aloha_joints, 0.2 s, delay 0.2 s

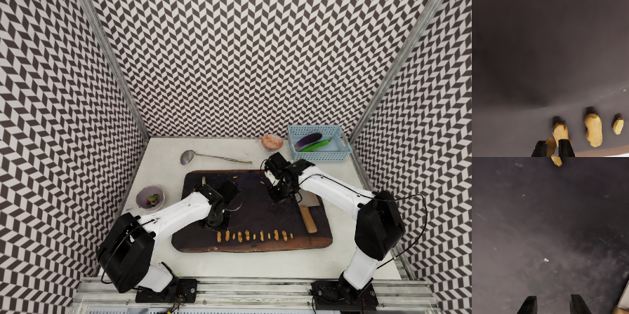R joints 36 103 82 -57 5 8, 316 -96 107, 20 4 -98, 45 -89 5, 27. L joints -41 85 56 -58 -2 -30, 200 144 80, 5 -1 -100, -18 -98 0, 9. Camera -101 74 865, 63 0 -77, 1 -100 1
[-0.709, 1.486, 0.984, -1.012, -0.037, -0.529, 0.10, 0.621, 1.805, 1.424, -0.989, 0.084, 0.137, 0.28]

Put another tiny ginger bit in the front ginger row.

[-0.771, 1.374, 0.828, -0.942, -0.081, -0.810, 0.00, 0.558, 2.098, 1.793, -1.119, 0.006, -0.197, 0.29]
